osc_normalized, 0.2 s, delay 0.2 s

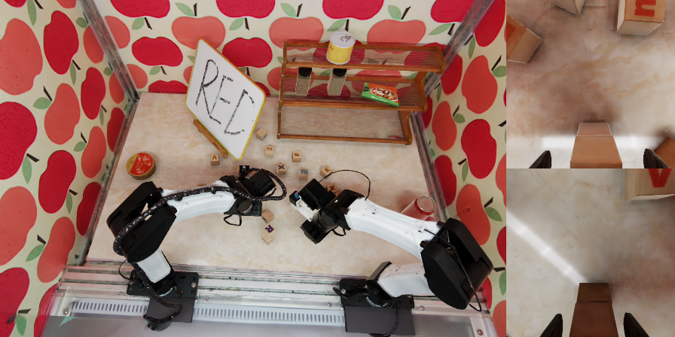R 171 -131 54, 12 12 -99, 71 -70 0, 48. L 242 85 49, 34 1 -94, 0 -100 -1, 67. Camera -149 27 955, 50 3 -86, 5 -100 -1

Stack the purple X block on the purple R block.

[0.040, 0.035, 0.122, 0.020, -0.020, -0.103, -0.01, -0.008, 0.016, 0.136, 0.010, 0.013, -0.003, -0.43]
